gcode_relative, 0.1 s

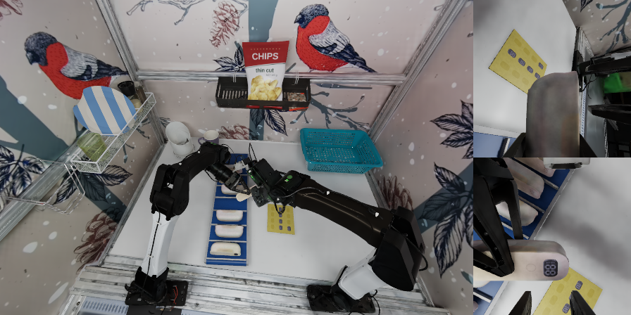R 304 -57 170, 54 13 -83, 45 -88 15, 32. L 325 2 135, -44 -79 -43, -55 -14 82, 38. Camera -102 9 802, 68 4 -73, 3 -100 -3

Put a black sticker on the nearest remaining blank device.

T1 G91 G1 X0.3 Y0.2 Z-0.4 A0.0 B0.0 C0.0 S32.3
T2 G91 G1 X0.0 Y0.0 Z0.0 A0.0 B0.0 C0.0 S26.1
